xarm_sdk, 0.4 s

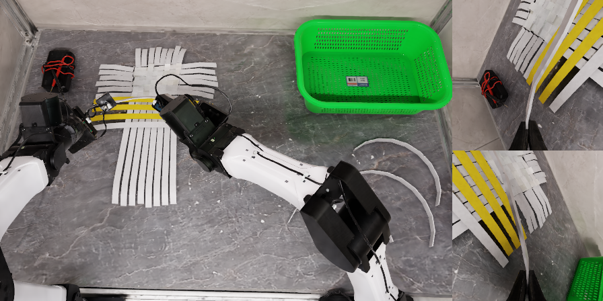R 427 44 104, 76 5 -65, 57 -53 62, 1. L 424 322 109, 75 -1 -67, -57 -53 -63, 1. Camera 4 -2 859, 40 -1 -92, 0 -100 1
right.set_servo_cartesian([426.8, 43.9, 104.0, 136.3, -25.6, 69.7])
right.set_gripper_position(8)
left.set_servo_cartesian([424.1, 321.9, 108.8, -136.7, -23.8, -67.5])
left.set_gripper_position(7)

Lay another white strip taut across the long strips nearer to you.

right.set_servo_cartesian([426.2, 43.8, 99.7, 134.0, -24.3, 71.2])
right.set_gripper_position(0)
left.set_servo_cartesian([425.9, 320.4, 97.3, -134.7, -23.0, -70.9])
left.set_gripper_position(0)
